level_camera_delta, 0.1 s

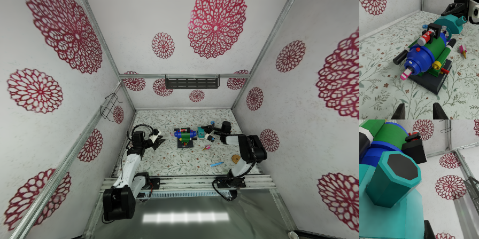R 191 715 512, -93 10 35, 0 -96 27, 5. L -129 691 397, 75 36 55, 59 0 -81, 30. Camera 878, 0 76 65, 100 0 0

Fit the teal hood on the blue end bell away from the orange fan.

R490506503501501501495
